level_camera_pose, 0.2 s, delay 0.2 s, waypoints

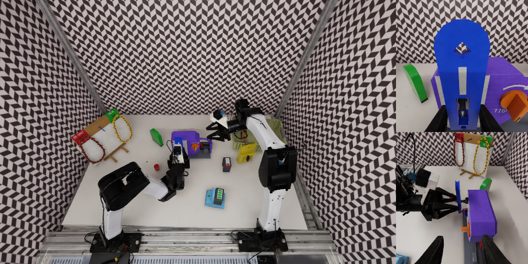R 50 640 515, -92 40 -1, -1 0 100, 48. L -96 749 491, -3 6 100, 100 1 3, 35. Camera 878, 0 78 63, 100 0 0
R513660379408540499499500600048 L476687373497506600600501503035

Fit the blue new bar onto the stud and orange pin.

R513660379408540499499501600048 L476688375497507600600501503024
